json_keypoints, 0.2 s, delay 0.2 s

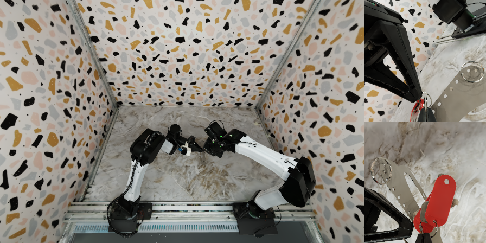R 260 -84 151, 31 21 -93, -39 -86 -33, 2. L 273 -55 130, -47 -88 0, -54 28 -79, 2. Camera -144 77 874, 64 -3 -76, -1 -100 3
{"right": {"points": [223.1, -109.7, 261.8, 264.7, -74.9, 154.2, 256.1, -93.7, 147.0]}, "left": {"points": [328.7, 51.7, 130.3, 267.0, -51.4, 121.9, 278.7, -57.6, 139.0]}}

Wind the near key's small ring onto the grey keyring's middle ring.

{"right": {"points": [215.6, -107.7, 250.2, 246.1, -73.6, 138.8, 238.2, -91.1, 133.1]}, "left": {"points": [330.0, 49.8, 135.2, 269.1, -53.8, 127.9, 279.3, -59.1, 144.2]}}
